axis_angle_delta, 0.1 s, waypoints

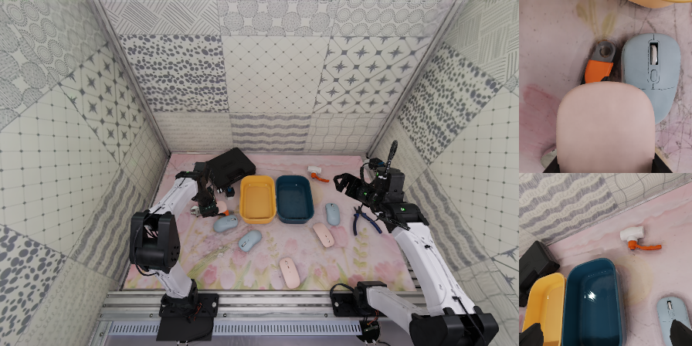R 340 -257 273, 81 22 -55, -8 -88 -47, 93. L 335 254 95, 12 -15 -98, -94 -35 -6, 56. Camera -109 63 883, 63 -1 -78, 0 -100 1

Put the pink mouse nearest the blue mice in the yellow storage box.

right position: 0.0 0.0 0.0
left position: 3.8 -4.1 1.2; rotation: 0.23 -0.59 -0.77 5.1; gripper: 5.1
